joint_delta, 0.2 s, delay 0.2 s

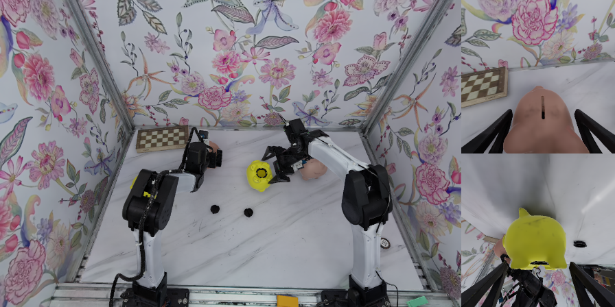R joints 19 123 104 -53 -32 99, 425 -62 105, 7 59 -81, -95 -20 -23, 92. L joints -16 116 63 29 -7 -4, 535 177 96, 91 -13 -40, -14 -99 0, 94. Camera -136 62 884, 64 2 -77, 1 -100 -1

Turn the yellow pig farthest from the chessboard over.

R501501499498503499501 L500500500498500500499
